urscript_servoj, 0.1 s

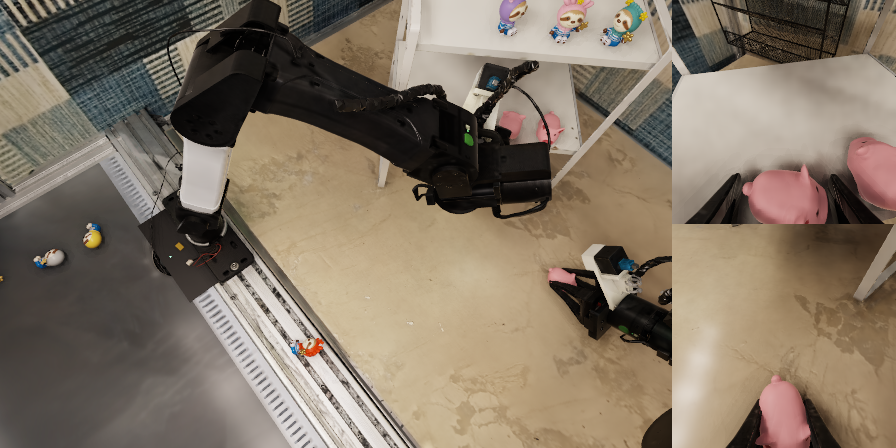R joints 2 130 84 -40 -58 -86, 410 -148 15, 0 85 -52, 100 0 0, 29. L joints -47 108 83 -42 -64 -65, 393 116 175, 76 50 -41, 55 -84 0, 60. Camera -22 -80 700, 27 33 -91, 78 -63 0
servoj([0.0372, 2.2655, 1.4685, -0.6961, -1.0189, -1.5047]) # right
rq_move(176) # right
servoj([-0.8124, 1.8811, 1.4483, -0.7257, -1.1175, -1.1289]) # left
rq_move(93) # left

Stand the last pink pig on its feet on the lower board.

rq_move(189) # right
servoj([-0.8190, 1.8697, 1.4417, -0.7225, -1.1368, -1.1227]) # left
rq_move(90) # left
